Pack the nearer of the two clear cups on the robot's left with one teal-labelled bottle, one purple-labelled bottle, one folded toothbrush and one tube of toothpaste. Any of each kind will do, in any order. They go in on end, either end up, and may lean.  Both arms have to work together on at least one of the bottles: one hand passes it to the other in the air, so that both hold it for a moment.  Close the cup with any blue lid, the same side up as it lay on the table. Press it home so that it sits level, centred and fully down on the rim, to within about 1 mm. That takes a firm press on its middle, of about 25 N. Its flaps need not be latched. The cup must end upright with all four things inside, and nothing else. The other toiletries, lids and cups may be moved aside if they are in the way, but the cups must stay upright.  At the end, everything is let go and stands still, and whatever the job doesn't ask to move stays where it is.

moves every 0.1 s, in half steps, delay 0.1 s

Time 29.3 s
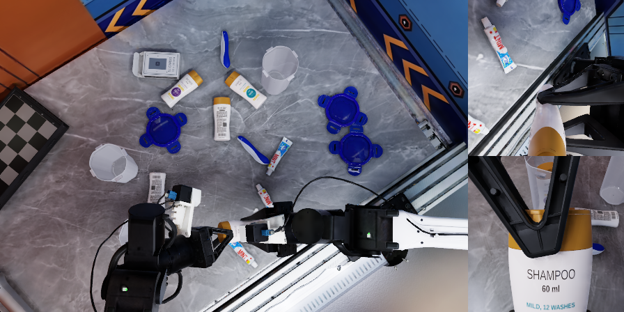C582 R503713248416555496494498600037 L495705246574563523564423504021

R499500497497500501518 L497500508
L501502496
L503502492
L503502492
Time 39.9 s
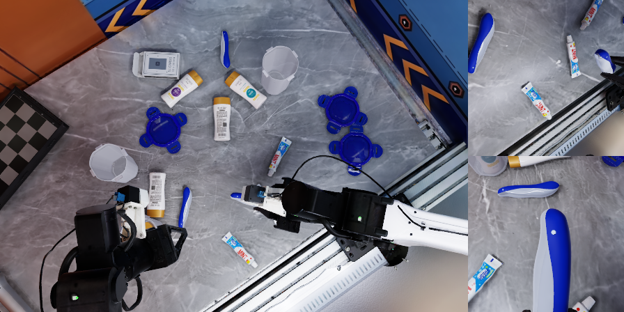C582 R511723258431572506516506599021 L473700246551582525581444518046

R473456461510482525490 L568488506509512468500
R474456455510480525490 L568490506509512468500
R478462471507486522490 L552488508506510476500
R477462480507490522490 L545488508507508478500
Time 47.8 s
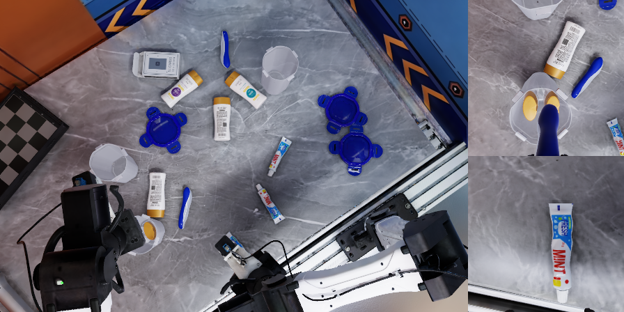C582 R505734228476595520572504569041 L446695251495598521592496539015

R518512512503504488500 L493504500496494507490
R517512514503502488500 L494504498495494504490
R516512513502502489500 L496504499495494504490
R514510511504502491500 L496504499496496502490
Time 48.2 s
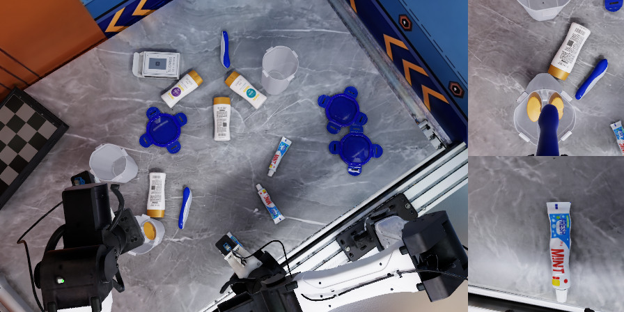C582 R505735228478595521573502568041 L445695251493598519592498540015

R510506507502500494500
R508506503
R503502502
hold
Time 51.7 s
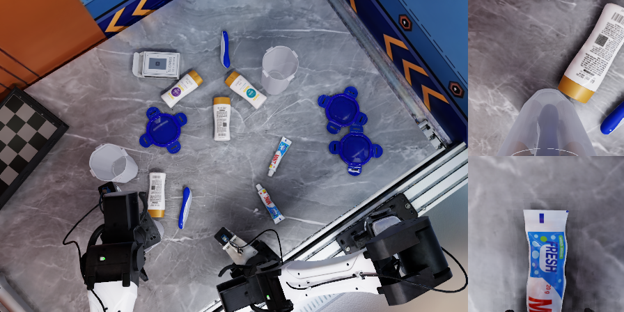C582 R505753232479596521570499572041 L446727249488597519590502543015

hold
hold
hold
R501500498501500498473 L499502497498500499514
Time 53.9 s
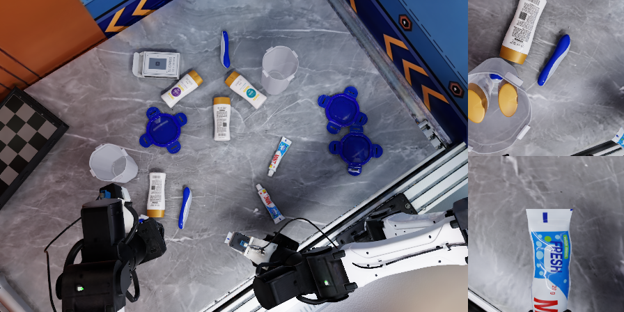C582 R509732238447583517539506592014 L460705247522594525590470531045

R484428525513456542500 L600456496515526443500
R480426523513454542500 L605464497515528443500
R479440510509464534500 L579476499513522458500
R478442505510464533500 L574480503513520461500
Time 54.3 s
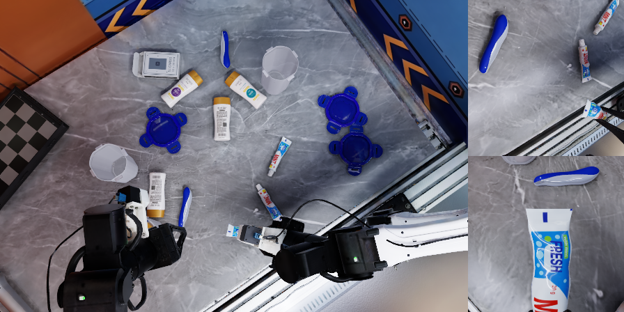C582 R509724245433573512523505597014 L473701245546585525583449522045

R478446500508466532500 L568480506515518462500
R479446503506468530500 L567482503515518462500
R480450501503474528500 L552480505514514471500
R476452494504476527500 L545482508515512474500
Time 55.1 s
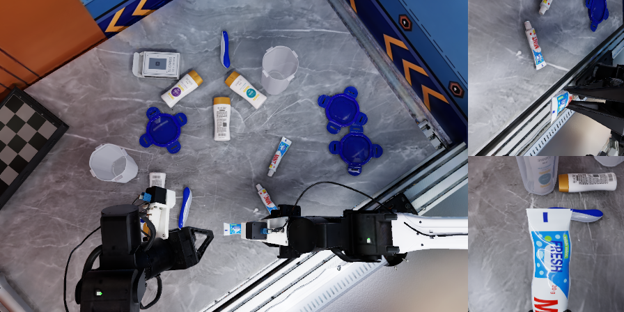C582 R507719247423564501503502600014 L484702245565572523572431511045

R478454493503484525500 L533488507511508479500
R480456494503484525500 L533486507511508479500
R480456494502486523500 L529484507512508482500
R483460494501490520500 L523482505510508485500
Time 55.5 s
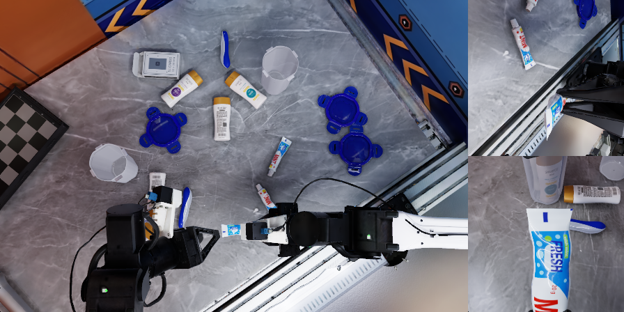C582 R506717248421561498497500600014 L487703245570568523568427509045

R485462493500492519500 L518480505509506489500
R485464493500494519500 L514480504509506489500
R484464495500494519500 L514482504508506491500
R486464496500496519500 L512482503508504491500
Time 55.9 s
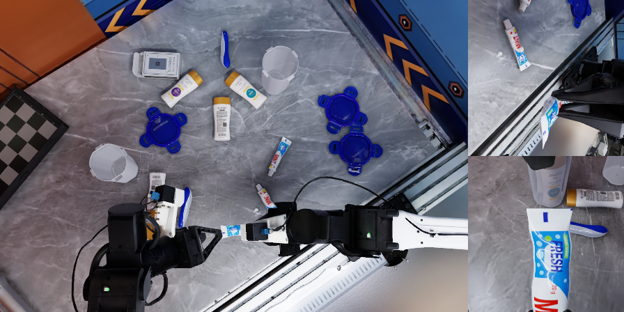C582 R506717247420561496495500600014 L488703246572566523566425508045

R486466496501496517500 L511486502507504493500
R491470496500498514500 L506490502505504496500
R492480497501498510500 L504496501
R496490499
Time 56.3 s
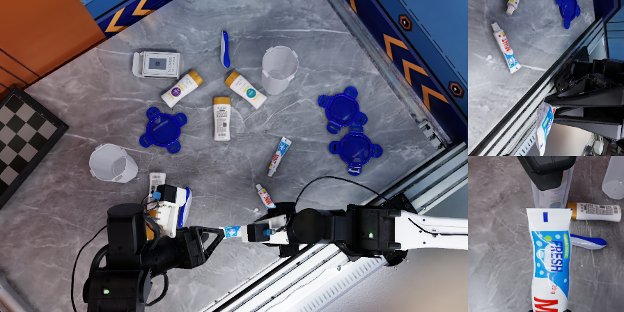C582 R504713247417555495494500600014 L489701246574563524564423505045

hold
hold
R502504501
R502504501
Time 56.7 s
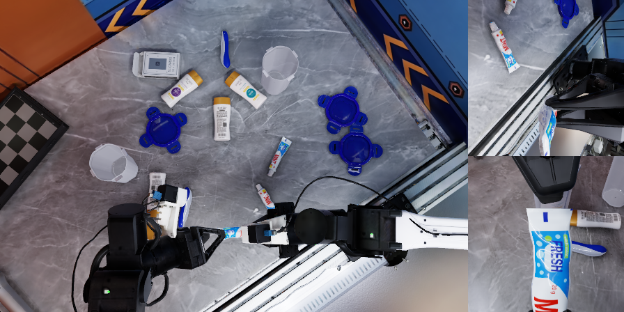C582 R504712247416554495493500600014 L490701246574563524564423504045

hold
hold
hold
hold
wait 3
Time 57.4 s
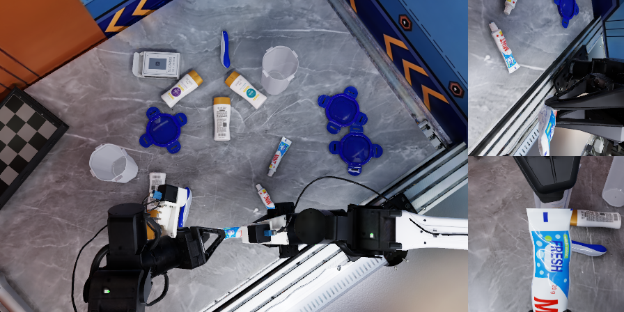C582 R504712247416554495493500600014 L490701246574563524564423504045

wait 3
L506508502
L513516502501498503500
L519522503
L519528503
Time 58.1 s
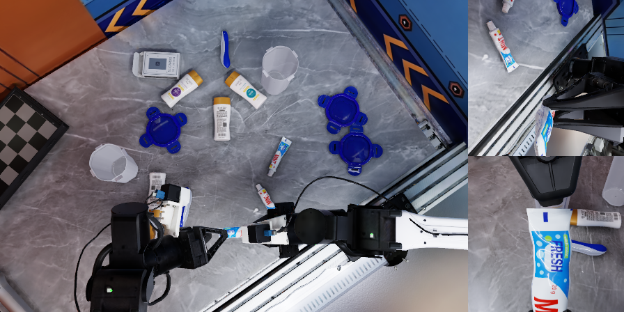C582 R504712247416554495493500600014 L492702246574563523564423503045

L509522504499494502500
L501512506501494503500
L497506505502494501460
L496506502502494501460
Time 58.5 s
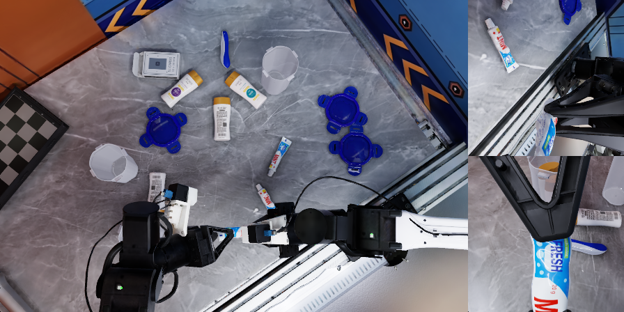C582 R504712247416554495493500600014 L493704246574564523565424503026

L497506501502496501474
L497506501
hold
R498496499
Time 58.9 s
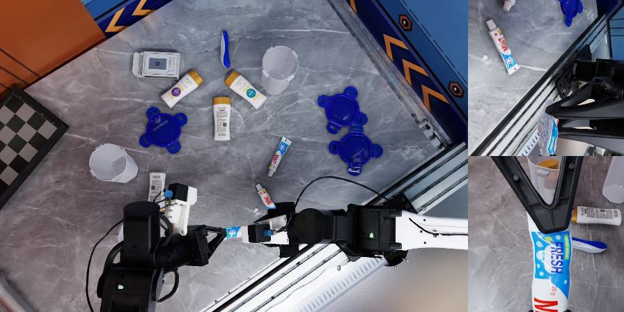C582 R504713247417555495494500600014 L494705246574564523565424504002

R497496501
R498496499499500502528
R498496499499500502528
R498496499499500502514
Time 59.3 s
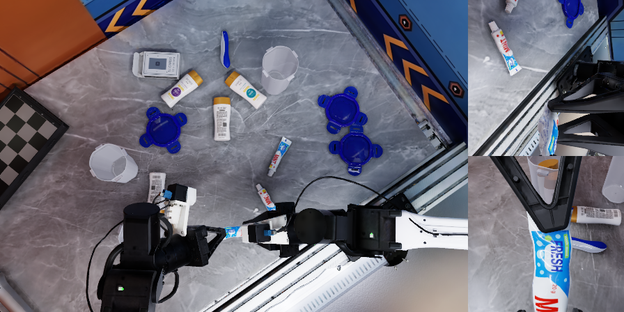C582 R504713247417555495494500600041 L493705246572564524566425504002

R497496501
R498496499 L501496498
hold
R523482501 L489488498
R549466501 L478478497
R551466502 L479476499
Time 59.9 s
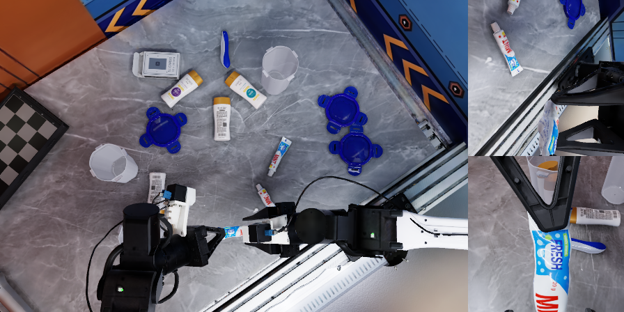C582 R506711247416553495494500600041 L492705246572565524566425505002

R536480500 L468468498499496509499
R517500496500498493500 L460466495496494521499
R491518518500500486540 L452472493491490528499
R469524540498504484540 L446480491491490532499
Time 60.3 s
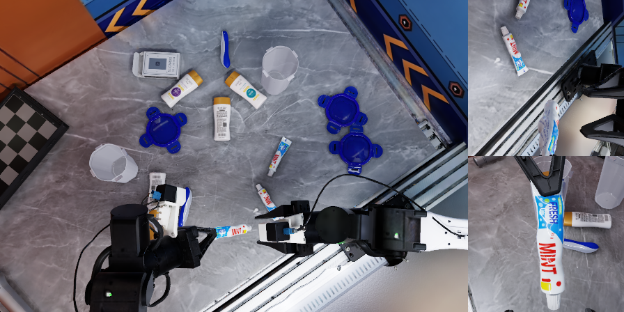C582 R510707248415552496495500600060 L487699247567569528570429506002

R454526556499506483531 L447494487487490532499
R446522553500502488511 L448500485485488531499
R440514549502500494506 L445502488485488531499
R432504549503500499500 L445504488485488531499
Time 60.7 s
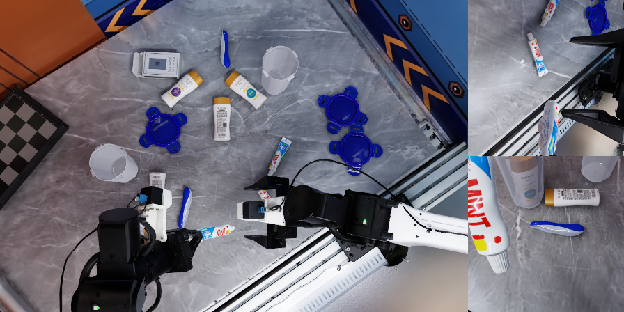C582 R503717258423564500502502600091 L481696245555578529579440513002

R449494531 L458506492488492523499
R448498533502498501500 L458510494486492525499
R446502539503500499500 L456510495484490525499
R433512552502502494500 L448506495484488528499
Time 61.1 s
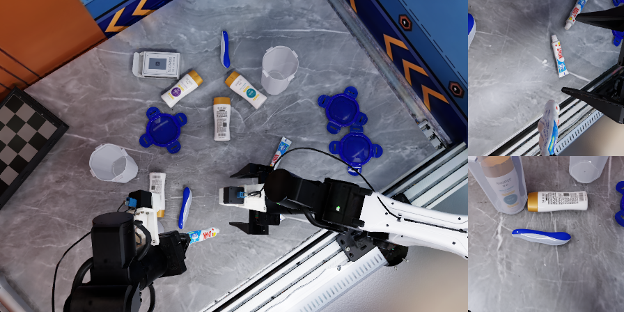C582 R495719265425566502505502600092 L475695244545585529584449518002

R452508538 L458506494489490521499
R453510536502500497500 L457508493488490523499
R449510541503502495500 L455508492486490525499
R437520552503504492500 L448502495487488527499
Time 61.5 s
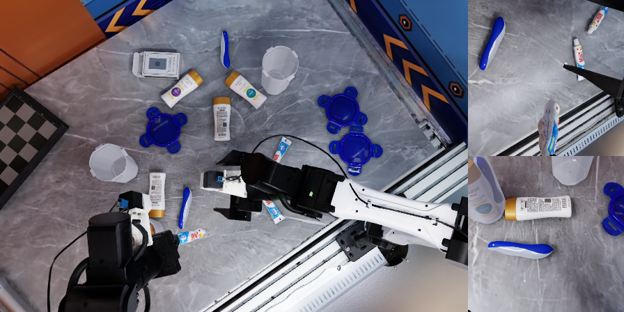C582 R488723272428569504507502600092 L470694244535589528588459523002

R453516539502502494500 L457506496486490522499
R457518541503504492500 L454508494485488523499
R453520546503504492500 L452510493484488525499
R440528556502506489500 L446506491484486528499
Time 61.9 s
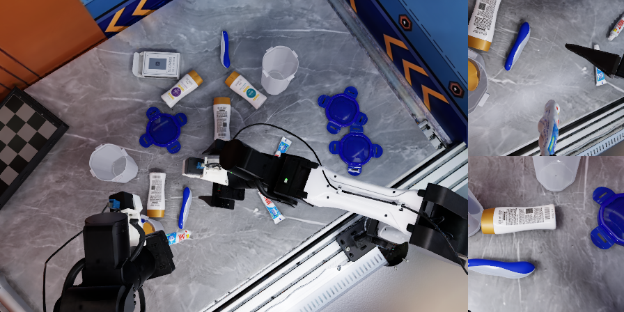C582 R479726279430571505510502599092 L465693243524593527591469527002

R461528542500504488500 L457506493486488522499
R465532539502504487500 L453508491488488523499
R463532543501506484500 L451510492486486525499
R450540556499506483500 L444508490484484528499
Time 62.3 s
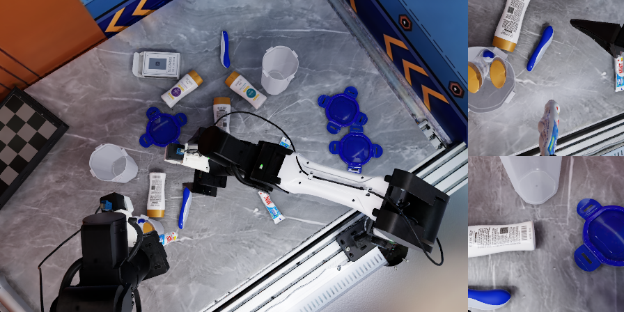C582 R471729286433573508513502599092 L461693242514596526592478531002

R452552559499508480500 L441508492485484531499
R459558559498508477500 L441512492485484531499
R465556551498508477500 L444514490485484531499
R479544536498506482500 L453512491486488525499
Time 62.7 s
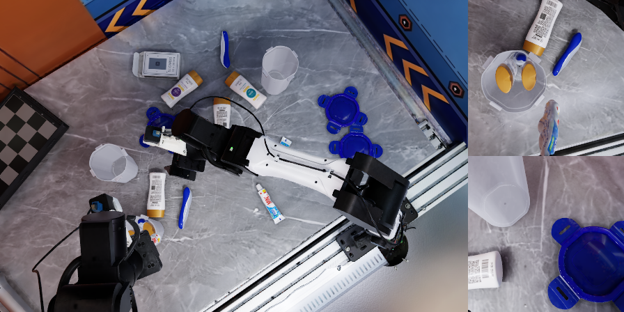C582 R461736296437577511518501598092 L454693242501597523592491537002

R489542528498504482500 L466510494488490518499
R495540526496504483500 L476508496490492512499
R494540527498504484500 L482508498492494509499
R499542523498504484500 L485506497491496506499
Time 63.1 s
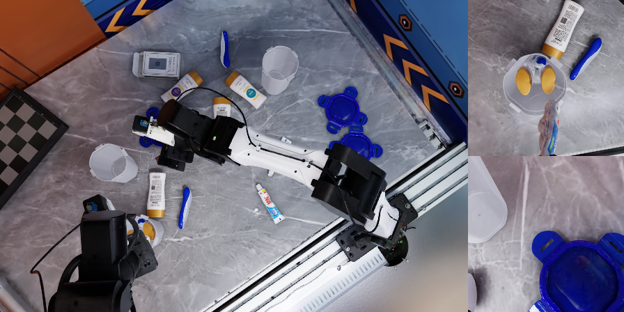C582 R457739301440579512520501598092 L452693241495597522592496540002

R501540517498502484500 L487506498492496505499
R500534514499502487500 L487506498492496505499
R501530513499502487500 L489506498494496506499
R503530514499502487500 L492504497495498504499
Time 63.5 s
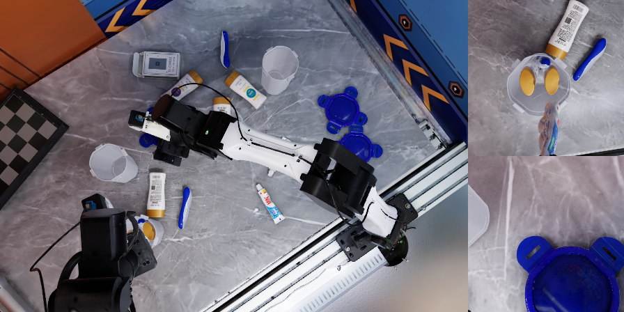C582 R455742304443581513522500598092 L451694242493598519591498541002

R501530513499500487500 L497500498
R504530512499500487500
R507528507498500489500
R511526502498500489500
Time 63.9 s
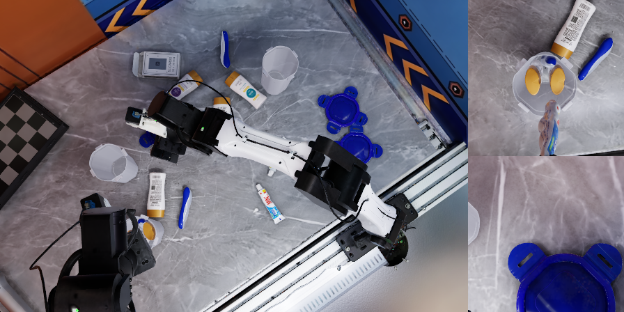C582 R454743306444582513523500597092 L450694241492598518591500541002

R510522499498500489500
R510522499499500490500
R509520501498500492500
R508522498498498492500
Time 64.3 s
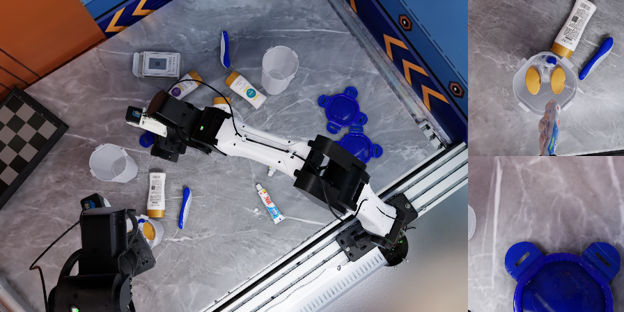C582 R454744306445582513523500597092 L450694241492598518591500541002

R508520498498498492500
R506514499499498494500
R504504501
hold
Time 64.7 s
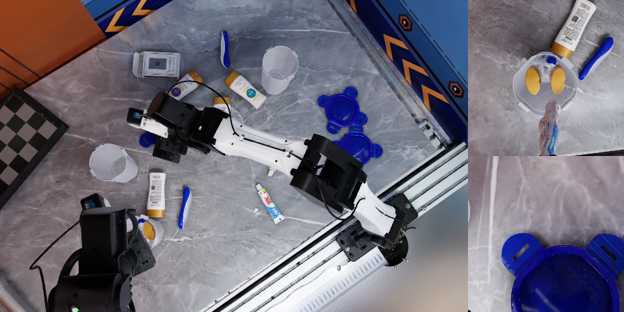C582 R456747305448584512522500597092 L450694241492598518591500541002

R499496502
R497496501
R497496501
R497496501
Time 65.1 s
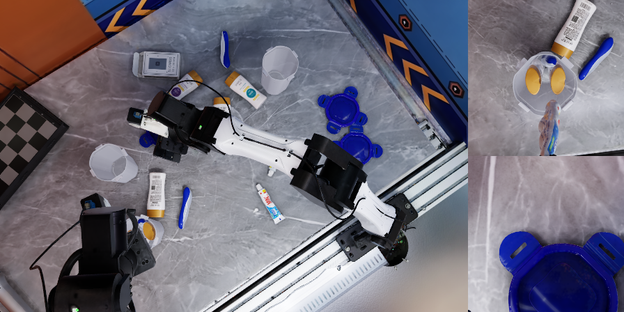C582 R456746306448584512522500597092 L450694241492598518591500541002

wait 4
R499502502 L500506500496498502499
R498504503 L500512500491496506499
R497506505 L498518499489492510499
R496508507 L498518496487492513499
R497512505 L500516493491494511499
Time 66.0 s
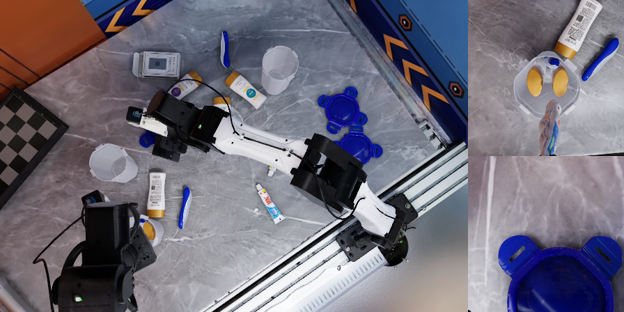C582 R455746307447584513522499597092 L450697242489598514590504544001

R498514503 L498516492495496508499
R499512502 L497518491496498507499
R498510503 L498522489497500505499
R498510503 L500520493
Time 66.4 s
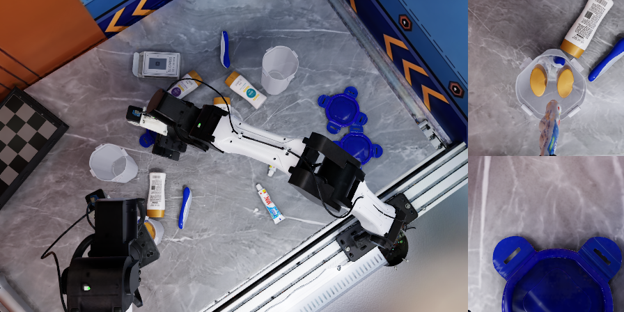C582 R455747307448584513523499597092 L450699241487599510589507545001

R498510503 L502518494
R496512502 L502514494
R496510502 L502510494
R493510503 L502508494
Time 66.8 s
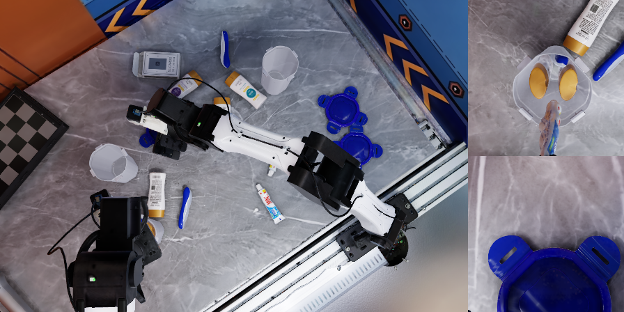C582 R455748308448585513523499597092 L450704241487599508589508545001

R493508503 L501508496
R493508503 L499510494
R494508501 L499510494503500502499
R494508501 L498510496
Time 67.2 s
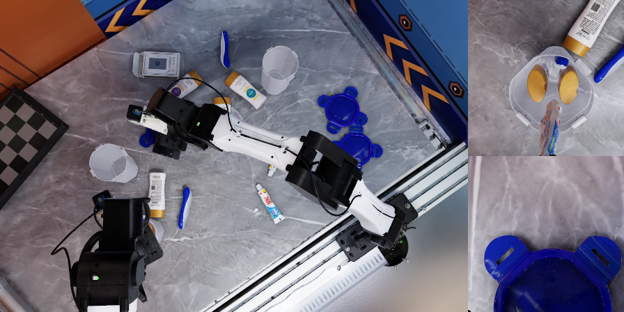C582 R455749308448585512523499597092 L450706241487599508589508545001

R493510503 L498510496
R493510503 L499512494
R494512501 L497512493
R494508501 L497506493
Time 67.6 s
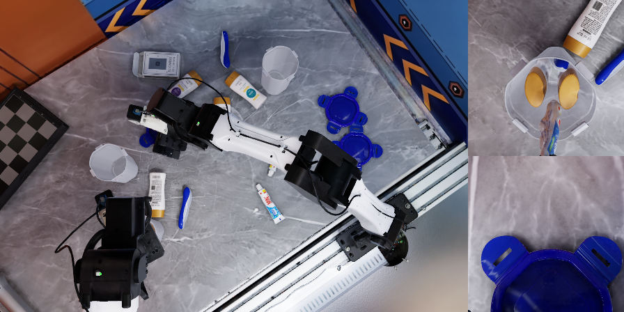C582 R455750308449585513523499597092 L450709241487599508589509545001

R494508501 L498506496504500501499
R494508501 L498506496
R494510501 L498510496503500499499
R496512499499500502500 L498512496
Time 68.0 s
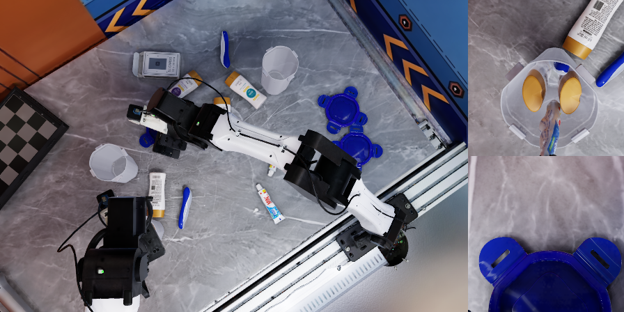C582 R455750309448585513523499597092 L450711241487599508589509545001

R496514499 L498512496500502500499
R496512499 L498516496
R496512499 L498518496
R497512501 L498522496498500499499
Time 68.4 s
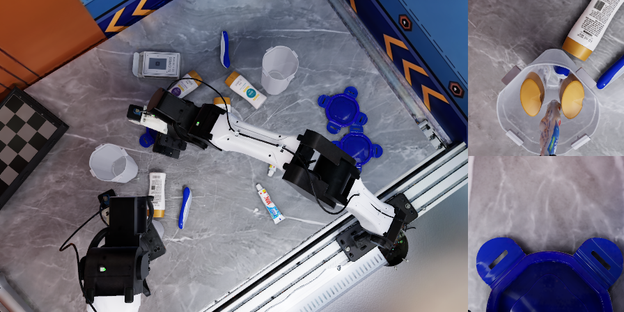C582 R454751309448585513523499597092 L450713242487599508589509545001

R497512501 L497516498
R498514499 L497518498
R498514499 L497522498497502498499
R498514499 L497526498
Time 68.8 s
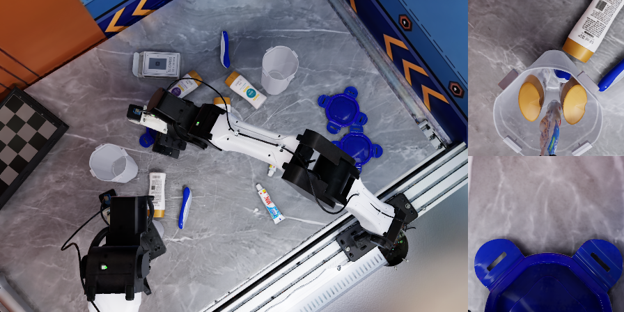C582 R454751309448584513523499597092 L450715242487599508589508545001

R499516497 L497526498
R499516497 L499530497
R499516497 L499530497495502497499
R499516497 L499530497495502497499
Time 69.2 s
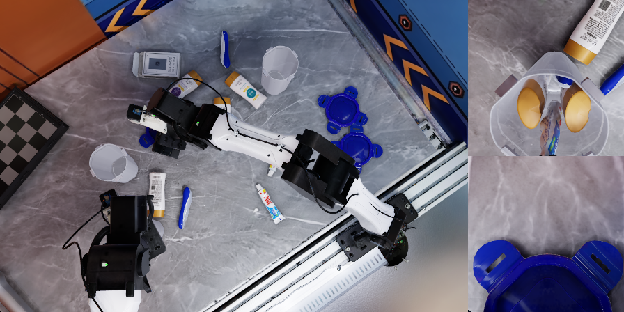C582 R454752309448584513523499597092 L449718242487599507589509545002

R502518497 L498530499495502497499
R502516497 L499526497495502497499
R503516495 L499526497
R503516495 L501528496
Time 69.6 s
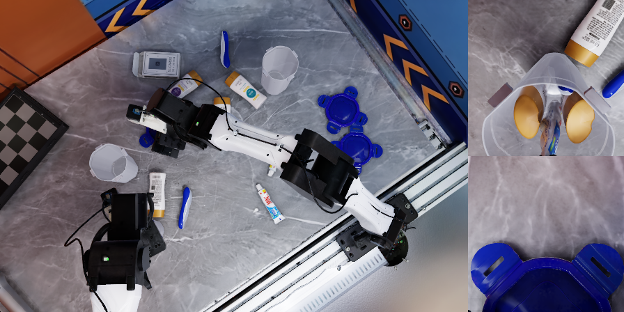C582 R454752309447584513523499597092 L449720243487599506589509545002

R503516495 L502530494
R506518494 L501530496
R506518494 L501530496
R506516494 L501530496
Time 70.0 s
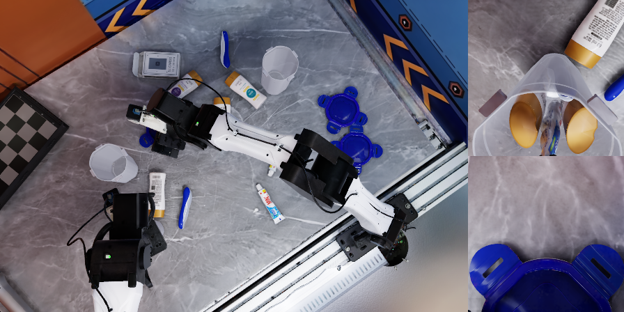C582 R454753309447584513523499597092 L449723242488599506589509545002

R502510497 L501530496
R499504497 L501524496
L501518496
L501514496
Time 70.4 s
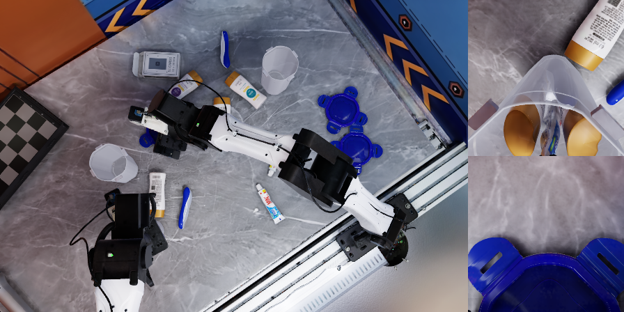C582 R454754309448584513523499597092 L449725242488599506589509545002

L501512496
L499512494
L499510494
L501506496
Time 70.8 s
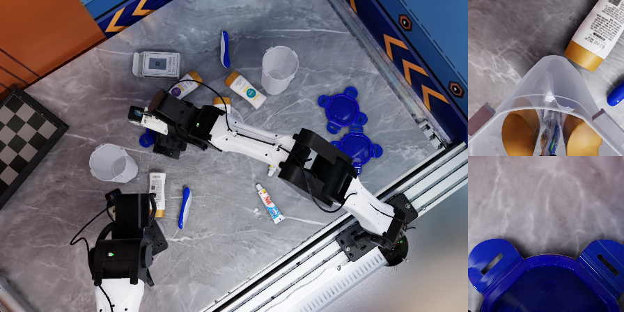C582 R454754309447584513523500597092 L449727242488599505589508545002

L502502497
L502502497
hold
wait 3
R500500500500500500488 L501500498500500500514
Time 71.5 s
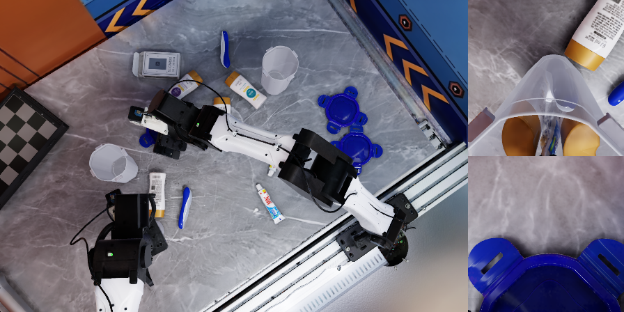C582 R454754309448584512523500597092 L449727242489599505589508544002

R502500501500500500488 L501500498500500500508
R502500501500500500493 L501500498500500500505
R500500500500500500494
R500500500500500500494
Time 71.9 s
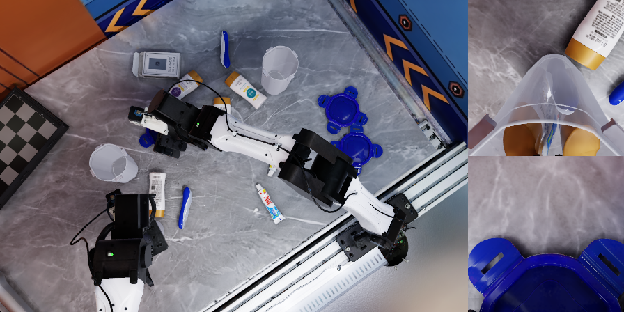C582 R454754309448584512522500597086 L449727242489599505589508544008

R500500500500500500504
hold
R500480500 L498478503
R500460500 L495458508
R520420487500490500500 L495424508
